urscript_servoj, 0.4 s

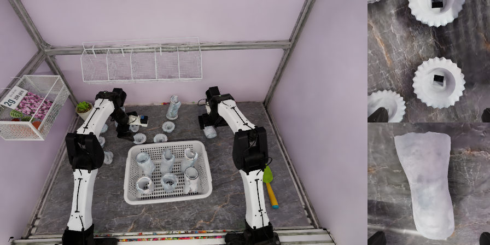R joints 12 132 120 -62 1 3, 507 -202 95, 27 4 -96, 15 -99 0, 88. L joints -7 144 140 -82 18 88, 489 188 91, 2 -32 -95, -99 9 -5, 89. Camera -116 -50 876, 64 -1 -77, -3 -100 -1
servoj([0.2079, 2.3115, 2.0919, -1.0736, 0.0121, 0.0501]) # right
rq_move(2) # right
servoj([-0.1308, 2.5174, 2.4470, -1.4343, 0.3173, 1.5329]) # left
rq_move(1) # left

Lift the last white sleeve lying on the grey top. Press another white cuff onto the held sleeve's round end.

rq_move(0) # right
servoj([-0.1234, 2.5653, 2.4877, -1.4709, 0.3473, 1.5450]) # left
rq_move(0) # left
